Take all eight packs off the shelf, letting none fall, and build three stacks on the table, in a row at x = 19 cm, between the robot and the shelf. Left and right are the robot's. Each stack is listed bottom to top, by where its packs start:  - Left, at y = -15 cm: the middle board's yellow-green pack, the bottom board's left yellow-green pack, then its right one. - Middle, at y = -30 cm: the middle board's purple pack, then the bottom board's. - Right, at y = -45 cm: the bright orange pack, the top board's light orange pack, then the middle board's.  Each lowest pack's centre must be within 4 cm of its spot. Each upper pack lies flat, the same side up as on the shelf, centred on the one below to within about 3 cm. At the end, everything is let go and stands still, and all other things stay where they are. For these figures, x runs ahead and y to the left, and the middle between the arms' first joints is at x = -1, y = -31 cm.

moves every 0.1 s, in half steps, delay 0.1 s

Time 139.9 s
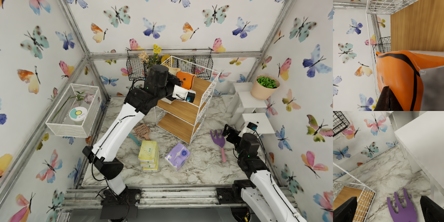C551 R589674362511532594588541476090 L514609381557535574478594473000

L492556477473498517500
L500514490487498507500
L501482498498496499500
L502452501506496492500
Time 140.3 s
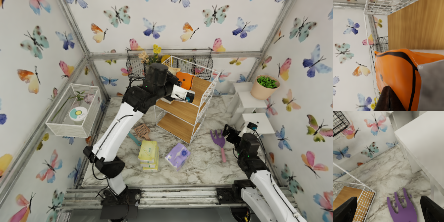C551 R589674362511532594588541476090 L513608380557538573476593470000

L497442495510492489506
L490444486509488487506
L478484466501476496512
L467510448496466499511
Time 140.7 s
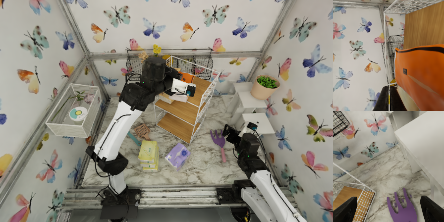C551 R589674362511532594588541476090 L512598380557529577483596477004

L449508418498462500518
L431488399504458499513
L435468409511464493519
L445468425512468489513
